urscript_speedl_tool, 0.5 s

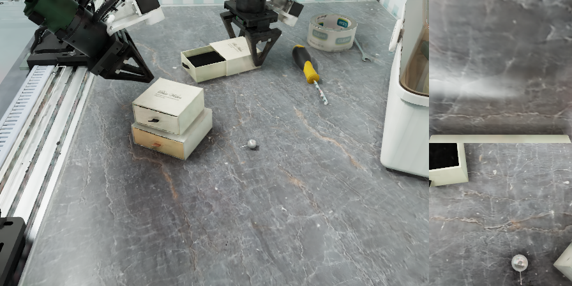R -124 329 581, 64 73 22, 32 1 -95, 23. L 65 363 729, -2 100 1, 43 1 -90, 79. Camera 388, 0 64 77, 100 1 0

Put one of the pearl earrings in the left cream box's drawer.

speedl(in_tool([-0.015, 0.015, -0.006, -0.03, -0.05, 0.03]), a=5) # right
rq_move(192) # right
speedl(in_tool([0.000, 0.000, 0.000, 0.00, 0.00, 0.00]), a=5) # left
rq_move(41) # left
